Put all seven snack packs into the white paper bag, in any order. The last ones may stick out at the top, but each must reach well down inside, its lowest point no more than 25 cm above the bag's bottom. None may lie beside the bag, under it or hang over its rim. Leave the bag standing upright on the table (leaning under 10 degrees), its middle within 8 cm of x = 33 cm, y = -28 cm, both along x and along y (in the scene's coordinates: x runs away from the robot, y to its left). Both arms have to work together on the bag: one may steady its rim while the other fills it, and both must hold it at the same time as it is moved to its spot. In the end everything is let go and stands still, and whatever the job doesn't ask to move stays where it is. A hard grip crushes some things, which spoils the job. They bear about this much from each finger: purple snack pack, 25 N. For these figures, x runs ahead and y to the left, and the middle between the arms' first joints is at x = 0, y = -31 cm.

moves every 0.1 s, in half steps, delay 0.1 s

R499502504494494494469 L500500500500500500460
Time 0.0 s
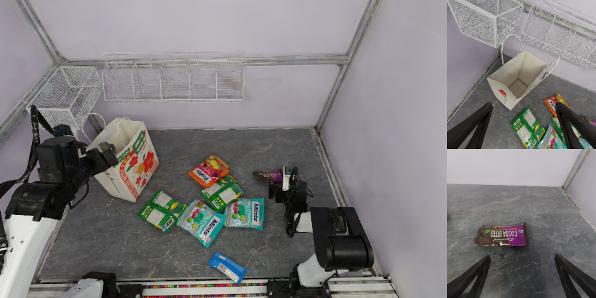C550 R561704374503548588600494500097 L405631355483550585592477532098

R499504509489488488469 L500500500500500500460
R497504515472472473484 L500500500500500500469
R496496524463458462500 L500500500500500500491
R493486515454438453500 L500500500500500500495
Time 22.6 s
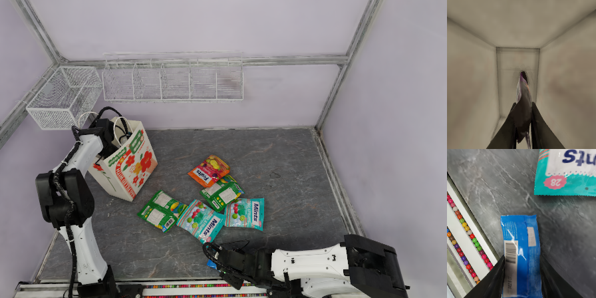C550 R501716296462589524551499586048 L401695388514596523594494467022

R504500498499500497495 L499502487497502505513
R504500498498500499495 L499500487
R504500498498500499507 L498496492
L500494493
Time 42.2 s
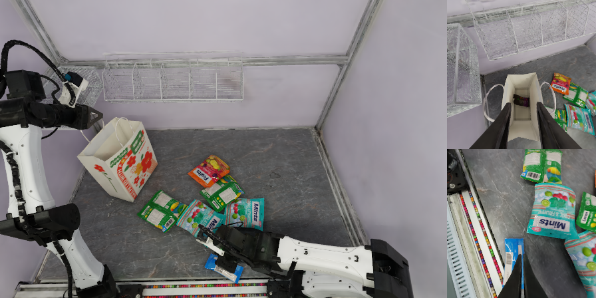C550 R492695303449582526539495592003 L398619385525563574594500467039

hold
R500500500500500500507
hold
hold
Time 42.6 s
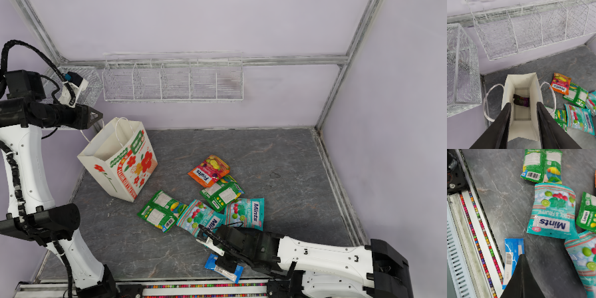C550 R492695303449582526539495592000 L398619385525563574594500467039

hold
R509506489495502492540 L500500500500500500514
R519512479489502483540 L500500500500500500514
R538522463479506467540 L500500500500500500508
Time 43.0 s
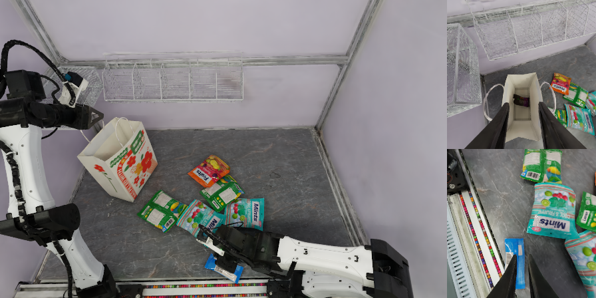C550 R492695303450583525539496592029 L398619385525563574594500467049

R555526448472508455527
R559524450472510455518
R560524455476510460500
R550518471484508470500
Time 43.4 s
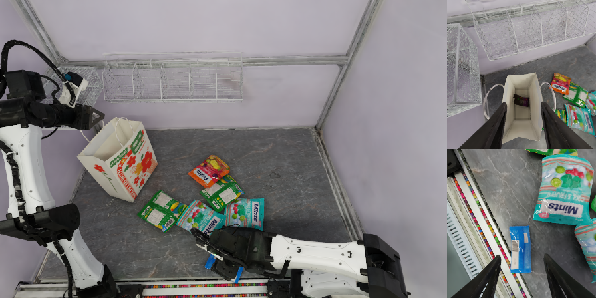C550 R496698298464592518542499591066 L398619385525563574594500467053

R536510481489504481500
R525504488493502488500
R517500492495500492500
R514500493495500492500
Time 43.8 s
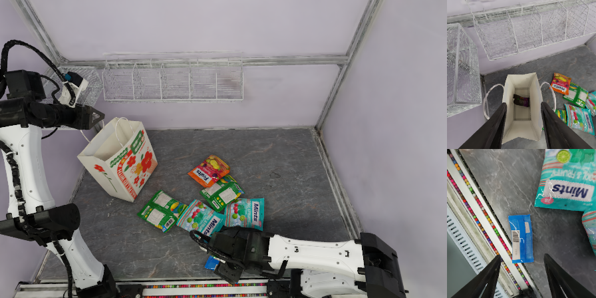C550 R500700295471595514544500590066 L398619385525563574594500467053

R513500494497498493500
R510498495497498493500
R508500495
R504500498
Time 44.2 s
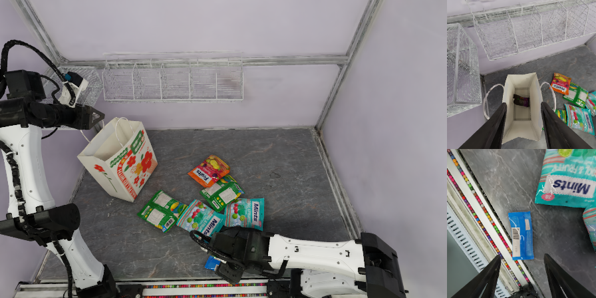C550 R501699295473596513544500590066 L398619385525563574594500467053

hold
hold
hold
hold
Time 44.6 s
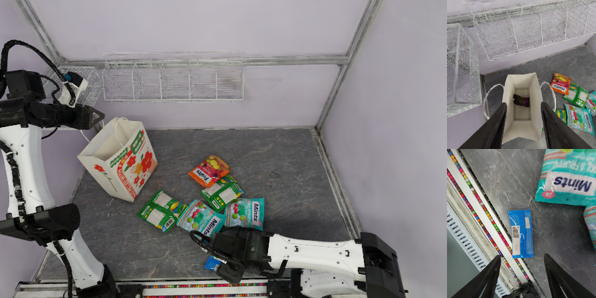C550 R502700294475596512544500590066 L398619385525563574595500467053

hold
R498508499
R498518499501496498500
R494540498502494497500
R491562499503492495500
R491580499502492497500
R487584501504492498500
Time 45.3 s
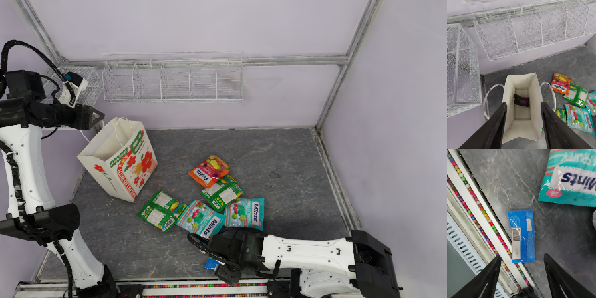C550 R501705294478597511542499591066 L398619385525563574595500467053

R482568505503494502500
R477554506503496507500
R481534507502498508500
R490522505503498507500
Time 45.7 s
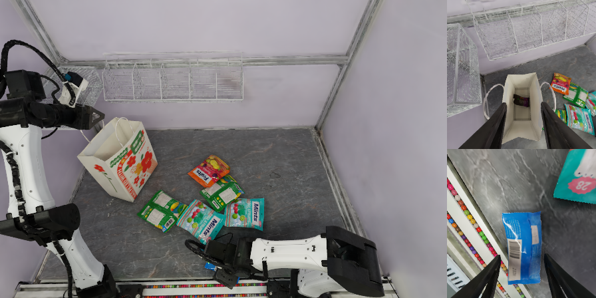C550 R499715294479597511540498592066 L398619385525563574595500467053

R496514502
R503514499
R508514498501498498495
R512516500501500498495
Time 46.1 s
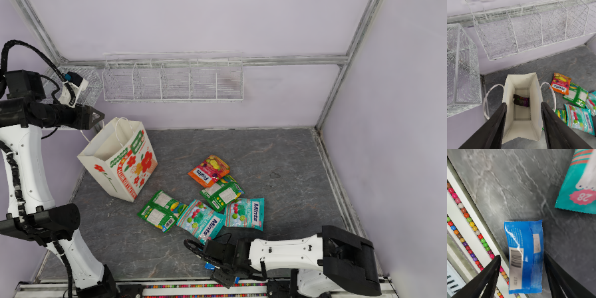C550 R497715295476596512540499592065 L398619385525563574595500467053

R513516499501500498495
R510512499501500498495
R504506501501500498495
R499500502500500500495
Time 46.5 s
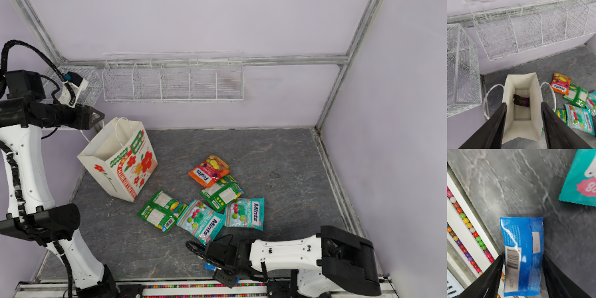C550 R498717295477597511540499592058 L398619385525563574595500467053

R499500502500500500495
R500500500500500500495
hold
hold
